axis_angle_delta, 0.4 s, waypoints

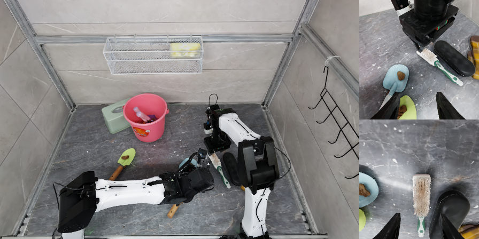R 371 -224 77, -1 0 -100, 32 -95 0, 47. L 246 -141 143, 72 -34 -61, -42 -91 0, 48. Camera -129 -64 888, 65 0 -76, -1 -100 -1

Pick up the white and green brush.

right position: -0.5 0.1 -6.2; rotation: 0.04 0.27 0.96 1.6; gripper: 4.8
left position: -0.1 0.4 -0.6; rotation: 0.55 -0.60 0.58 1.9; gripper: 4.8
